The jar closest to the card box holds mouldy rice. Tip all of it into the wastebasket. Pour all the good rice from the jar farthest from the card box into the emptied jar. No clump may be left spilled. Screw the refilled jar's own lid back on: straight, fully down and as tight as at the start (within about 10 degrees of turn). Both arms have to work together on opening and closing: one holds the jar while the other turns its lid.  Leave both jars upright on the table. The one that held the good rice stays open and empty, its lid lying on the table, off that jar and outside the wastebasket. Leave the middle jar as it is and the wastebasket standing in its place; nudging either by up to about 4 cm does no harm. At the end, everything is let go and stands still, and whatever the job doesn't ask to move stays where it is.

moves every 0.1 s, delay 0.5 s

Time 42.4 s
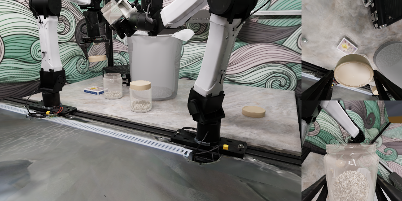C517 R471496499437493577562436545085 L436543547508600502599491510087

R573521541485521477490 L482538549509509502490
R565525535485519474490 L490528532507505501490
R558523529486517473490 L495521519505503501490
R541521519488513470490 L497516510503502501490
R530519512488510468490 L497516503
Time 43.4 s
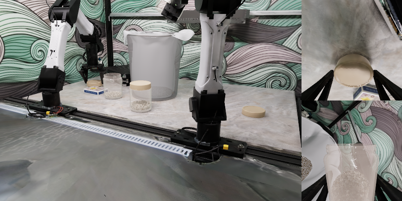C517 R522487529488521597545414524085 L424578576502600504598498483087

R495505503491501462490 L496506501
R495503503491500462490 L496506499498501502514
R494501503491500461490 L496506497497501502507
R492500503491499462490 L497496495497502501506
R491498504491499462490 L499481495497502500500
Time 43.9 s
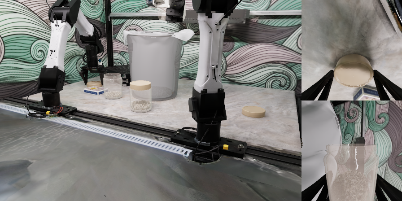C517 R524491530506531595506405531085 L424580576502600504598498482087

R490498504492498468490 L506465494500509494500
R490500504492498472490 L513452494504515487500
R494505502493499482490 L521444483509525477500
R497508501494499489490 L527435472513533467500
R500511501494500493490 L531434454515537460500
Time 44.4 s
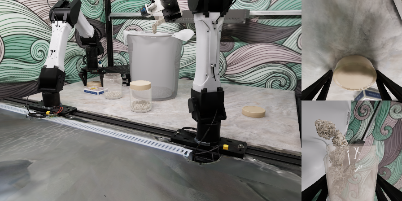C517 R519489532517531594466413535085 L424582575501600501598499481093

R500511501494500495490 L534437444516539456500
R500511501494501495490 L536441438518537455500
R500511501494501496490 L538441437521536453500
R500511501494501496490 L538443441526533454500
R500511501495500496490 L536445444531531454500
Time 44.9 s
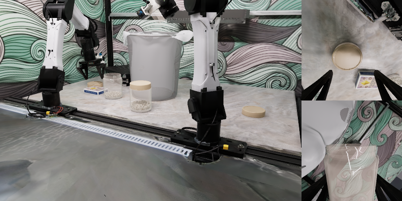C517 R515486533521528594448422535085 L426569569520598503590484459093

R499510500496500497490 L532454449536529457500
R500505499498500498490 L528461454541527460500
R500503499 L524475460543523466500
L520486465544520471500
L515494473534514479500
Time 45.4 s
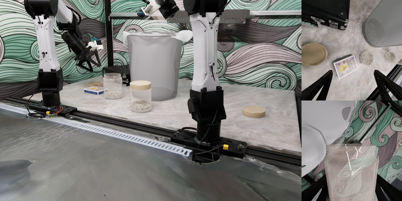C517 R515487533522530593446424537085 L434553546564576504552461424093

L511497480524510485500
L507492491517506490500
L505487497512503492500
L504484500509501492500
L504484500506501493500
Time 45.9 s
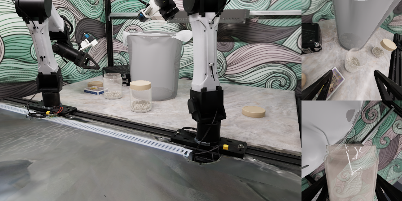C517 R515489533523532592444427539085 L441551527589546505515482403093

L504485499505500493500
R500498500 L504486498504500493500
R500497500 L504487498503500494500
R500497500 L503491499501500495500
R500497500 L501496499499500497500
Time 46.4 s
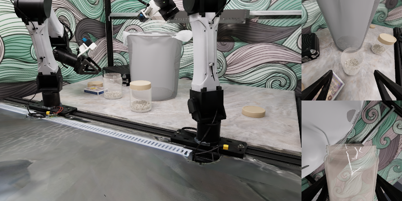C517 R515489533523532592444427539085 L443553524591541505508495400093

R500497500
R500498500
hold
hold
hold
